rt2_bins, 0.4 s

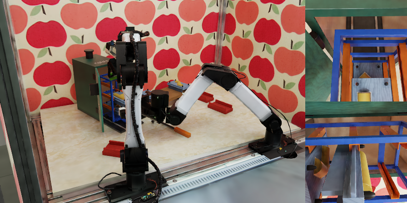R 392 168 131, 94 34 3, -3 0 100, 14. L 450 215 249, 66 23 -71, 33 -94 0, 46. Camera -699 577 632, 83 -40 -40, -43 -90 0

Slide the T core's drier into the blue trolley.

0 143 133 128 128 128 128 255 128 128 128 128 128 128 173
